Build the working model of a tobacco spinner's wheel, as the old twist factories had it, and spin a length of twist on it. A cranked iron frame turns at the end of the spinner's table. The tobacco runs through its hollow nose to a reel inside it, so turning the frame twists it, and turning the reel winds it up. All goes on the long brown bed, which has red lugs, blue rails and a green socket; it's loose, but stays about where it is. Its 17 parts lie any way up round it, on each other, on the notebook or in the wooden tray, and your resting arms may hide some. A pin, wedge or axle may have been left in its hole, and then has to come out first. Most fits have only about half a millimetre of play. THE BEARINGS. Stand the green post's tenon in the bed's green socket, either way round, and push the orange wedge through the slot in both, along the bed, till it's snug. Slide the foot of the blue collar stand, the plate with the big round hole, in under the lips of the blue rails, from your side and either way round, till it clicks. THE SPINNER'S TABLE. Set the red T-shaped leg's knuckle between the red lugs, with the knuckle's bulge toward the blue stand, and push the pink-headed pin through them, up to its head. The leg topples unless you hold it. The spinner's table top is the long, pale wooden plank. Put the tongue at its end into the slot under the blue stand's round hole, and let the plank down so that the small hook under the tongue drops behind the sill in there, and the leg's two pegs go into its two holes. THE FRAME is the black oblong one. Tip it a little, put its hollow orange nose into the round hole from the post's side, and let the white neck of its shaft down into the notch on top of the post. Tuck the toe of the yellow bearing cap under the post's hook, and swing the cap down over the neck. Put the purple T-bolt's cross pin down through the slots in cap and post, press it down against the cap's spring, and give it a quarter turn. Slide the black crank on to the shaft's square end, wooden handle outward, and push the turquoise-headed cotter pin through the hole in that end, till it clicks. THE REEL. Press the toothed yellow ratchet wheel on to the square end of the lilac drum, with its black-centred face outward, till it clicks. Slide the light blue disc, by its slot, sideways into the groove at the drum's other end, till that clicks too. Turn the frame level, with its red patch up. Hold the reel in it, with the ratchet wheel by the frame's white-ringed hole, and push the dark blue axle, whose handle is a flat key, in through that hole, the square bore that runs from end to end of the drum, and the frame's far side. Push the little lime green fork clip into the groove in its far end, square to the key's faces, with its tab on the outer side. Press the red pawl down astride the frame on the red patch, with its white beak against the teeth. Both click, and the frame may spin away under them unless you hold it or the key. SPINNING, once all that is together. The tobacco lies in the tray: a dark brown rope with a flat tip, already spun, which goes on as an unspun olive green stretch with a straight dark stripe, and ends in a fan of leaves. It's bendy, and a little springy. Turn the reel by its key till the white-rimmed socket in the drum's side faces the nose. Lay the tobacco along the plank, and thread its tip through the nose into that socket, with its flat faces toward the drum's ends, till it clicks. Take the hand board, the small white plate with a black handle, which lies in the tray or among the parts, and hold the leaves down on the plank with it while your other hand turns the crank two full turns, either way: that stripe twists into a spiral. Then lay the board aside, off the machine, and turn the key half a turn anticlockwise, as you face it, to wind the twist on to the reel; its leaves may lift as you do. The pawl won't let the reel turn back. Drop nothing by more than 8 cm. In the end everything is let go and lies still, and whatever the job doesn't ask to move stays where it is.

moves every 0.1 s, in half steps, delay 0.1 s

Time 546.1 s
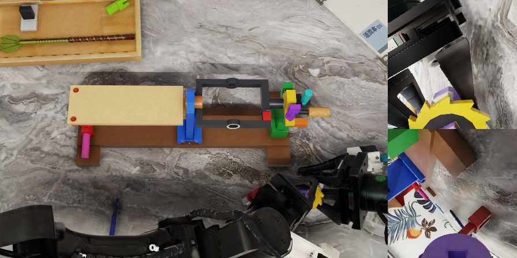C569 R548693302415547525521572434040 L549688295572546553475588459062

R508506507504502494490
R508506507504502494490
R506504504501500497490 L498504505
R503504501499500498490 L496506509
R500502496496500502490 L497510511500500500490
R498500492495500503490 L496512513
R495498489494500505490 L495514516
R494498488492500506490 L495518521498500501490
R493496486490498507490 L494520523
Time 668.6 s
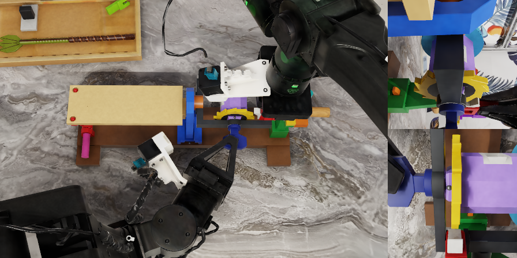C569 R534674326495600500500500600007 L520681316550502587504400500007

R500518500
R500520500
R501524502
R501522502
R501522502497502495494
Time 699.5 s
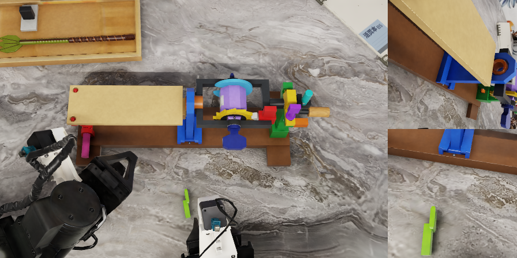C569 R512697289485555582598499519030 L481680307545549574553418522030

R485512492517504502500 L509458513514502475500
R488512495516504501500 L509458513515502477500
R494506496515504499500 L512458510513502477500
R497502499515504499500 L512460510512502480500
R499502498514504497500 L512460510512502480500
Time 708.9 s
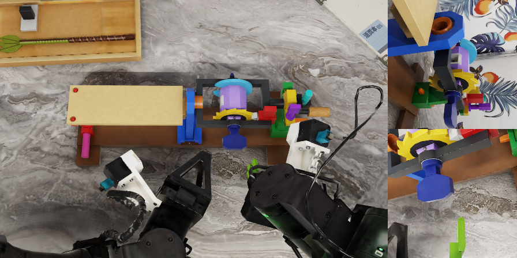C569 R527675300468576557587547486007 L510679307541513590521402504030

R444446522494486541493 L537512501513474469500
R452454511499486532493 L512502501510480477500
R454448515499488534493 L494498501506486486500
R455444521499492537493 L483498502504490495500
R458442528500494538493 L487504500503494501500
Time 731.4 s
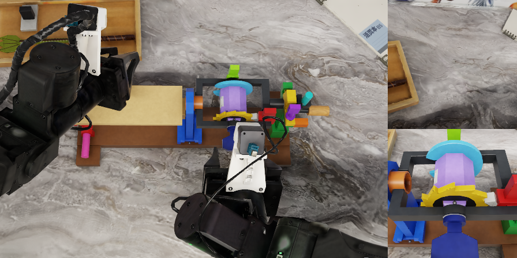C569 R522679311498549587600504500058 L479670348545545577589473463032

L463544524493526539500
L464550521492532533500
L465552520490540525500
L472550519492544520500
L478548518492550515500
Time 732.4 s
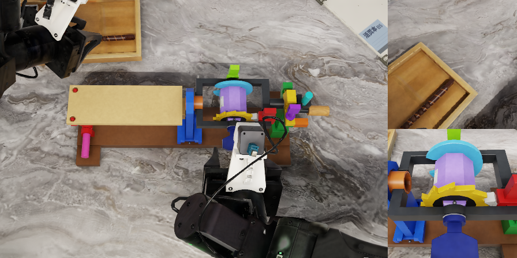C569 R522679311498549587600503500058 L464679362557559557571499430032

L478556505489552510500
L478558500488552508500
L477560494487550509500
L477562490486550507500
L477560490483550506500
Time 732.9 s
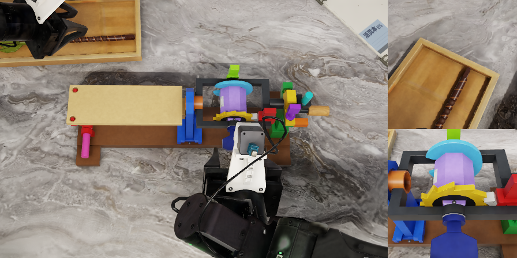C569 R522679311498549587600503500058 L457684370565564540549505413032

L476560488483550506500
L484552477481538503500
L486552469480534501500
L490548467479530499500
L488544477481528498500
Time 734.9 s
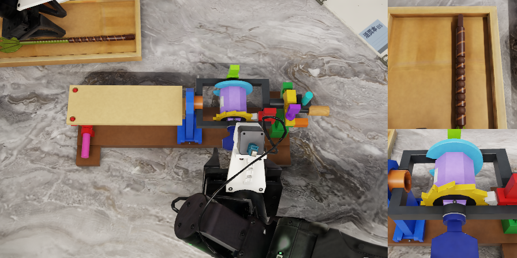C569 R522680311498550587600503501058 L448696374568573505506502400032

L504502494
L504498498
hold
hold
hold
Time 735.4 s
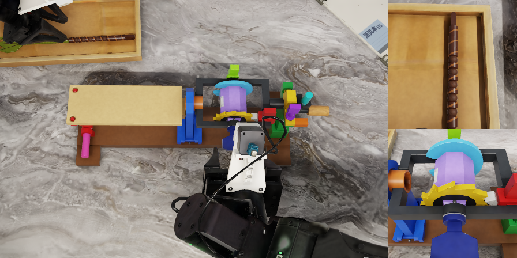C569 R522680311498550587600503501058 L448697373569572504506500400032

hold
R499506512504500500496 L514512502
R498512519506500499500 L526522502
R498514521509500500500 L531524504
R494506523510500502500 L532518510
R491498522510498506500 L534512514507500501500
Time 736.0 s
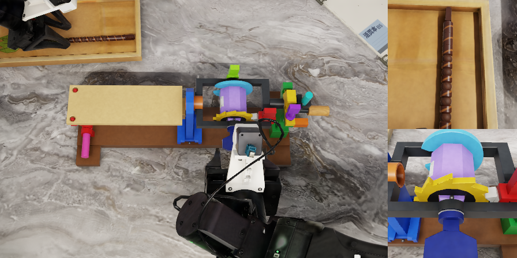C569 R523683312499549587600501501055 L450700372569572502506498400032

R491494522510500506500 L528510515507500501500
R492494520510500506500 L523508513
R491496518509498504500 L523506513
R494494514506498504500 L519506511
R493494517505500504500 L519504511
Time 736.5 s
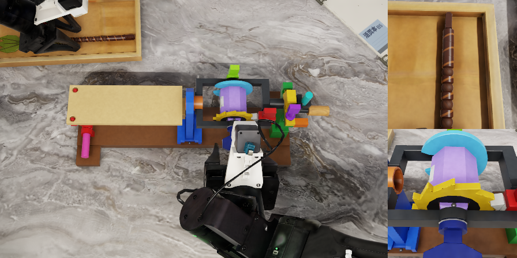C569 R523685315498546589600501502055 L454703372569572503505499400032

R491496518505500504500 L520506512
R491498518 L519506511
R491494514 L515504508
R493492508 L513504507
R494492505 L510502506
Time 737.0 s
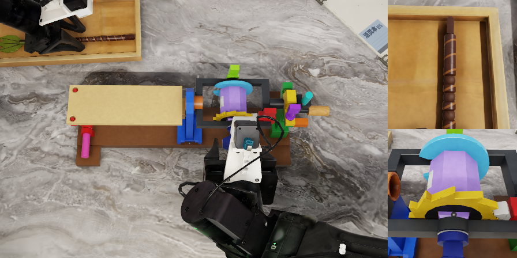C569 R522685317498545590600501502055 L455704373569572504505500400032

R496492505 L510502506
R496494505 L510502506
R497494504 L509502504
R497496504 L506502504
hold
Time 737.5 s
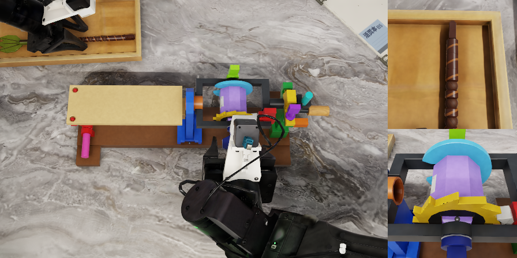C569 R522685317497544590600502502055 L456704374569572504505501400032

hold
hold
hold
R502500499500500500495 L497502499498500501493
R502500499500500500495 L498502496498500501493
R502500499500500500491 L498502496500500500490
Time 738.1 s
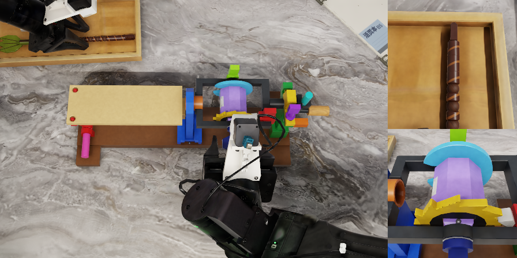C569 R522684317497544590600503502051 L457705374569572504506500400026

R502500499500500500493 L497500499500500500493
hold
hold
L496498497
L496500497
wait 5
R500498500500500500460 L499500498498500501480
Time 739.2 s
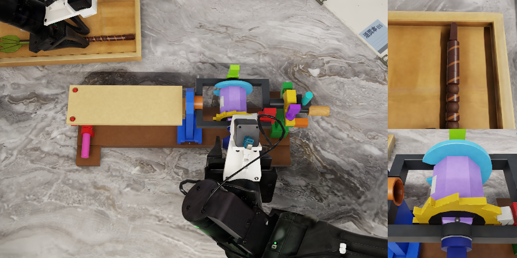C569 R522685317497544590600503502044 L457705374570572504506501400020

R500498500500500500460 L499500498499500503480
R500498500500500500466 L499500498499500503492
R500498500500500500466 L499500498499500503492
R500498500500500500466 L497500499499500503492
hold
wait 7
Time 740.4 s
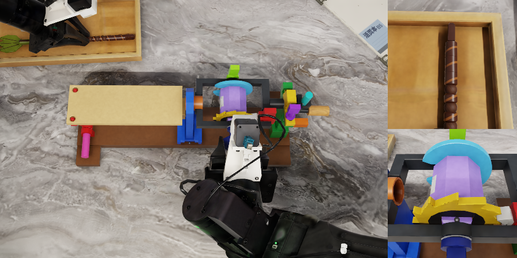C569 R522685317497544590600503502035 L457705373570572504506500400009

hold
hold
R500498500496500500490 L500464500
R500496500491500500490 L499428498
R499494498487500497490 L503402487506498490492
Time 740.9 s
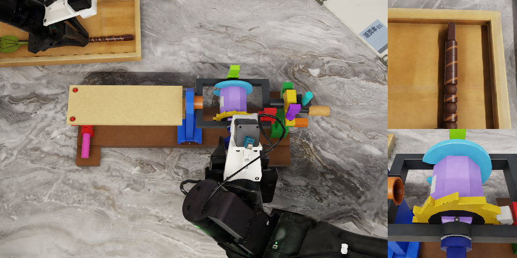C569 R522684317497545589600502502035 L456705373568573502506498400009

R499494498486500498490 L511380481514496479492
R499496498488500499490 L517366464525494465492
R499498498492500502490 L525358458532492452492
L527354457538490442492
L532348461544490437492
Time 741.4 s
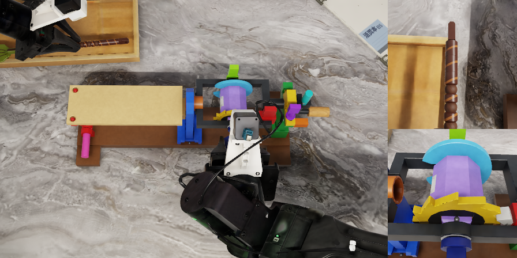C569 R522684317497550587600501503035 L456690361572569505509499400009

L534354465546490436492
L535360467548492435492
L534378474543496444492
L534396478540500450492
L535416480527508475492
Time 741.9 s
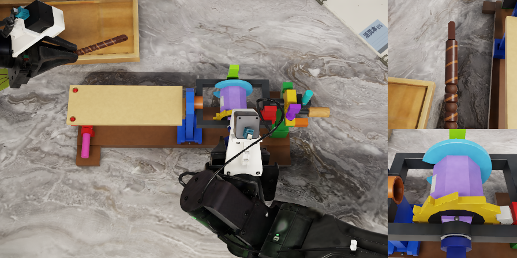C569 R522683317497551586600502502035 L460675349586547522520509402009

L535430473515514494492
L544448459502520517492
L553468441493524535492
L561492422485526550492
L561512408477526561492
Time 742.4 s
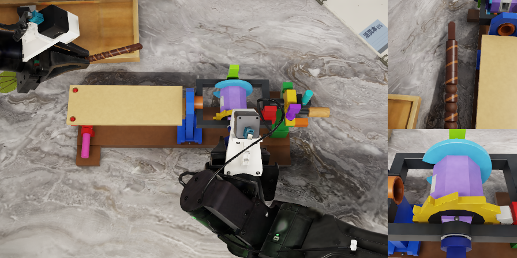C569 R522683317497551586600502502035 L467670342583554515512508401009

L547522426483518549492
L531526450489512535492
L517528480497504515492
L513528500
L516518505504498494492
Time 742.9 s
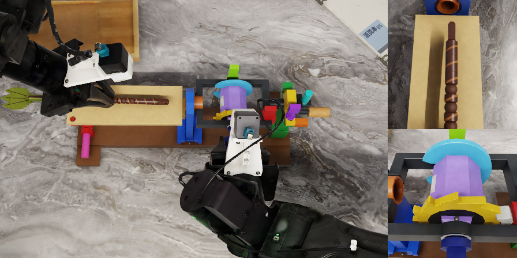C569 R522683317497551586600502502035 L474677329564577498499498400009

L521506510506500490492
L522494516507500487492
L522490516507500487492
L520490512507502487492
L520490512507502487492
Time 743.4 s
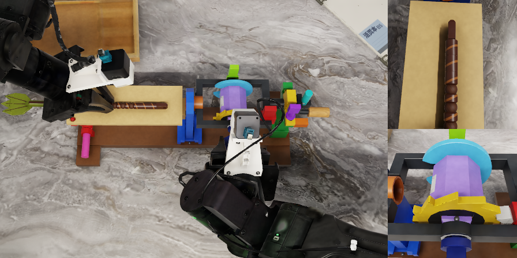C569 R522683317497551586600502502035 L474679329562578498501497400009

L518490509505502488492
L518492504502502490492
L513492500500502491492
L508496498
hold
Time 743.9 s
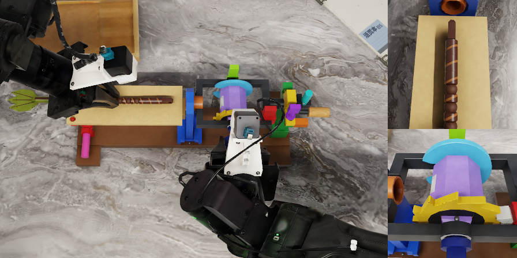C569 R522683317497551586600502502035 L476678330565576500500500400009

hold
hold
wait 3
L503504501500500504492
L507508501
L510510502501500506491
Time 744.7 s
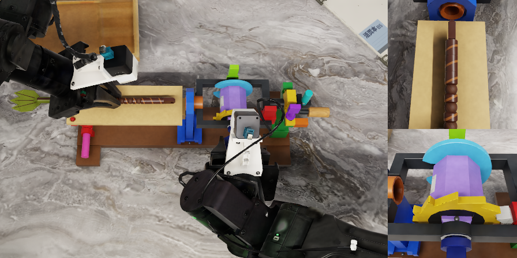C569 R522683317497551586600502502035 L477678330567575499500500400009

L510508502501500506491
L506506504504500507491
L504506507504498507491
L505504509504498507491
L509504509504498507491
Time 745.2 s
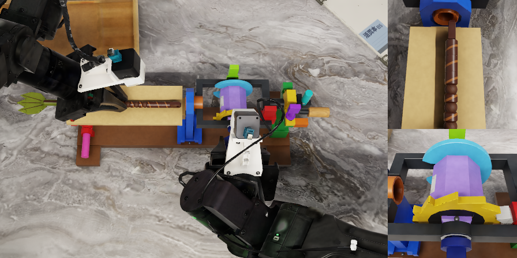C569 R522683317497551586600502502035 L479679329566575498499498400009

L512504510505498506491
L514500511505498506491
L514498513505498506491
L517498511507498505491
L523496513506498504491
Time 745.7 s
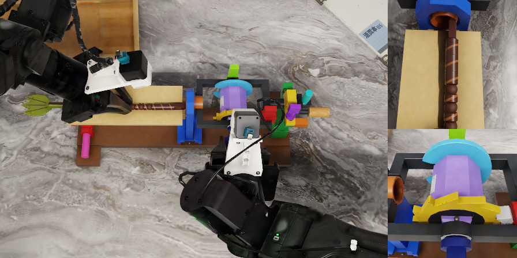C569 R522683317497551586600502502035 L481680328565576497499497400009

L500500500500500500491
L500500500
L500498500
hold
L497496504503502501491
L495494507505502502491
L494490510508502503491
L492488511511504503491
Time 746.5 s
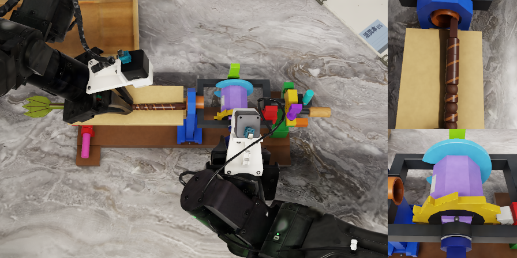C569 R522683317498551586600502502035 L481680328565576497500496400009

L494488510510504502491
L494488510510504502491
L494488510508502503491
L496488509508502503491
L496488509508500503491
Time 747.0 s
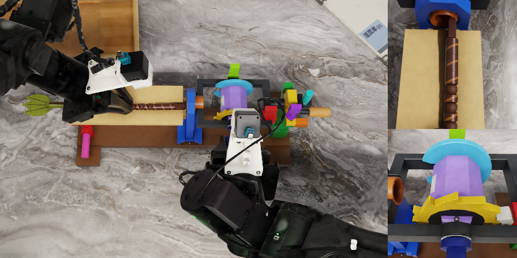C569 R522683317497551586600502502035 L481680329565576497499497400009

L496488509508500503491
L496488509508500503491
L496490509506500504491
L496490509
L496492506
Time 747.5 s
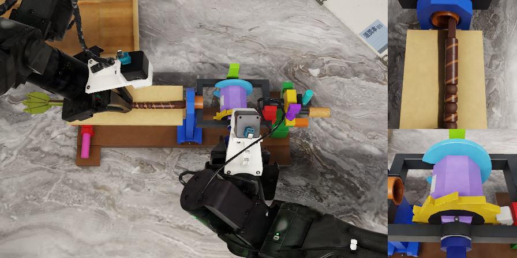C569 R522683317497551586600502502035 L481680329564577498498499400009

L496496502
hold
hold
hold
hold
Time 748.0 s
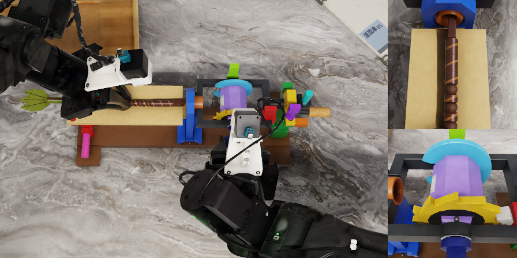C569 R522683317497551586600502502035 L480680330563577499498500400009

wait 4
L500500500500498504491
L499500503500498509491
L499500503499498507491
hold
L503506496
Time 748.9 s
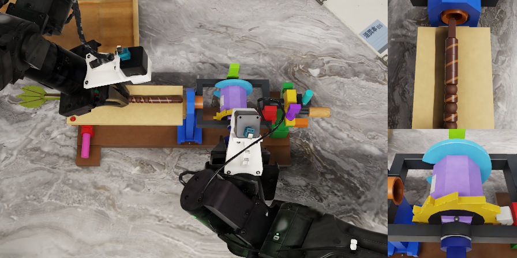C569 R522683317497551586600502502035 L480678331562579501499502400009

L504506495
L510506497
L513506498
L515504499
L516506501
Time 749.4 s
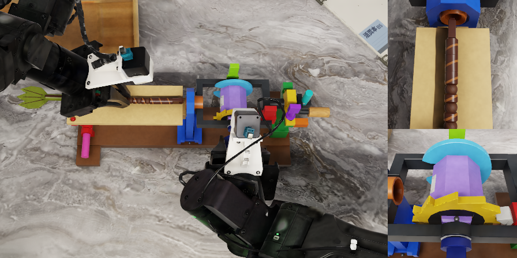C569 R522683317497551586600502502035 L481678330561579500500501400009

L516506501
L519508502
L524506503
L530506502
L500500500500500500491
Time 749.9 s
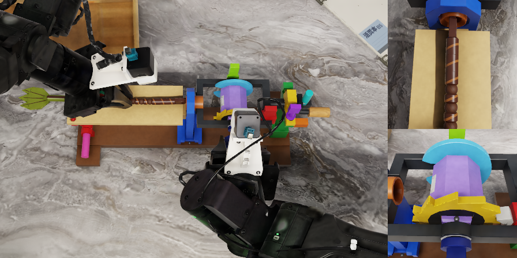C569 R522683317497551586600502502035 L481679330559581501501500400009

L500500500
hold
L504500498
L501502497
L497504499500504496491
L495506498500506496491
L492508497499506494491
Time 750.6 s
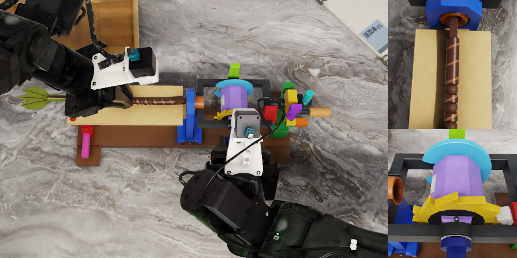C569 R522683317498551586600502502035 L481679330558581501501501400009

L495508496497506495491
L498508492497504495491
L502508490495504496491
L503508492495504496491
L503508492495502496491
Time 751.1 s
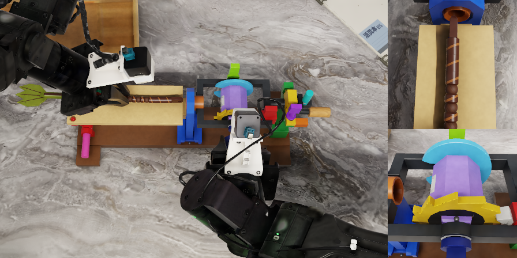C569 R522683317498551586600502502035 L480679331559581502500502400009

L503508492495502496491
L501510493495502496491
L500510496
L499508498
L502506499
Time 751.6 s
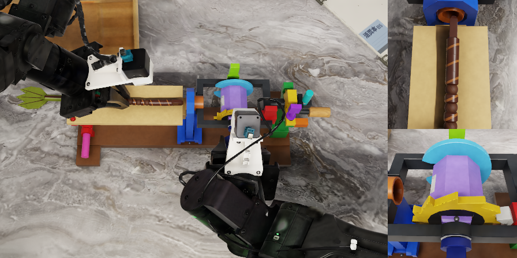C569 R522683317498551586600502502035 L480679330560580500499501400009

L500506500
L501506502
L501504502
L501502502
hold
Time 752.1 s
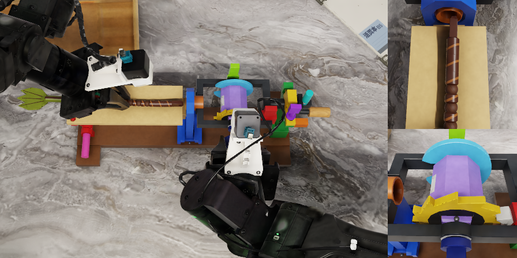C569 R522684317497551586600502502035 L480679330561579500499501400009

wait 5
L501502502500498504491
L504502503500496509491
L504502503500496509491
L500500504500496509491
L498496505501496506491
L498496505501496506491
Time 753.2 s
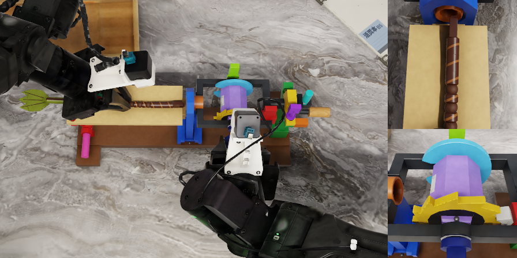C569 R522684317497551586600502502035 L480680330560580499499499400009

L498496505501496506491
L498496505501496506491
L498496505
L497498504
hold
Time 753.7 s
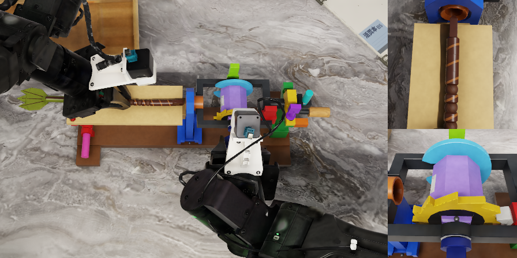C569 R522684317497551586600502502035 L480680330558582501501500400009

hold
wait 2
L506498499
L511498499
L514500497
L515500499
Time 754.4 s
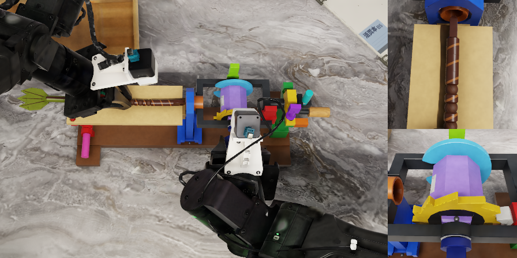C569 R522684317497551586600502502035 L481680330557582500501499400009

L516500501
L518498504504500498491
L516498505
L521498505
L526498507504502494491
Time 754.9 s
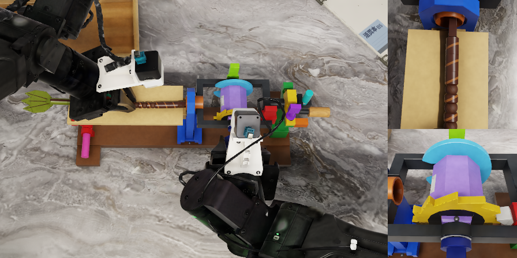C569 R522683317497551586600502502035 L482680329556583500502498400009

L528496506504502494491
L500500500500500500491
L500500500
L494500501
hold
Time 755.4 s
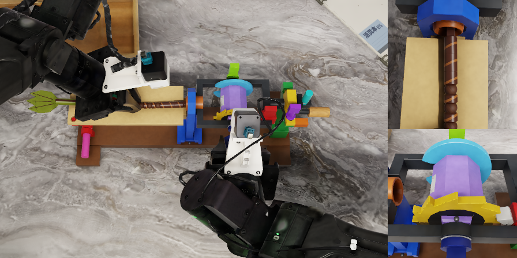C569 R522683317497551586600502502035 L484680329556583500501499400009

L500498504502500499491
L505496506
L511494508503500496491
L514494509
L517496507
L522496507
L517496507
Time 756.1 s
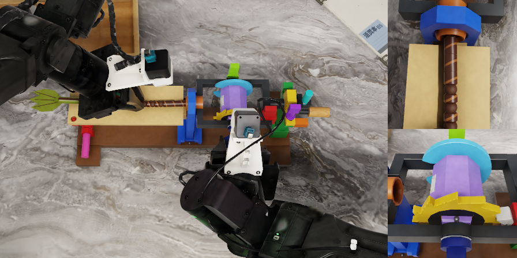C569 R522683317497551586600502502035 L486680330556583499501498400009

L518496509
L519496511505500497491
L519496511505500497491
L519496511505500497491
L519496511504500495491
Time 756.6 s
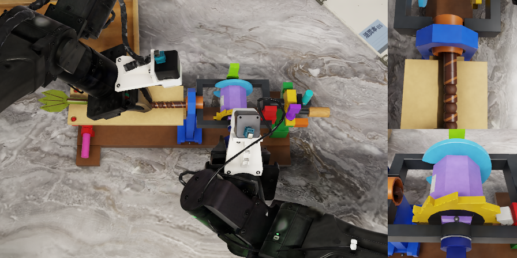C569 R522684317497551586600502502035 L489680329556583499501498400009

L516496510504500495491
L519496511504498495491
L521496510505498497491
L519496511505500497491
L514496511505500497491
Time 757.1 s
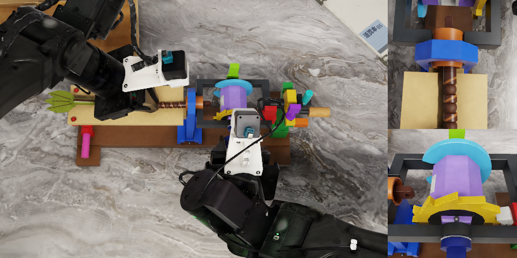C569 R522684317497551586600502502035 L492680329556583499501498400009

L508496512505500497491
L505496511505500497491
L505496511505500497491
L505496511505500497491
L505496509
L504496507
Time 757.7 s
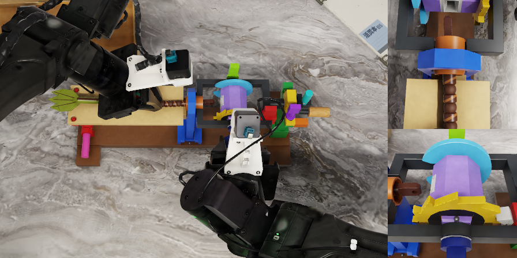C569 R522684317497551586600502502035 L493680330557582500501499400009

L502498504
hold
hold
hold
hold
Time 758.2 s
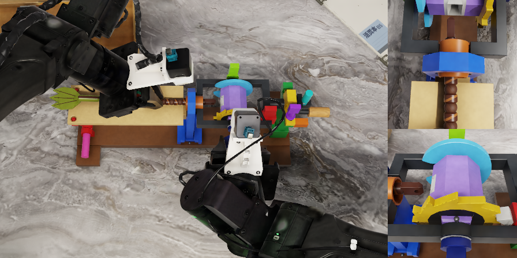C569 R522684317497551586600502502035 L493680330557582501501500400009

L502500499499502498491
L504500500501504497491
L504500500
L506500499
L508498498
L513498498
L514498497
L514498497
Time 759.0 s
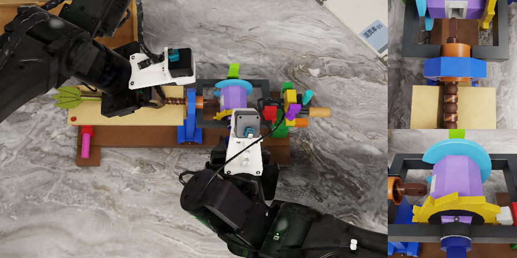C569 R522684317497551586600502502035 L494680331557582501500501400009

L512500496
L510500497
L511500499
L513500498
L513500498
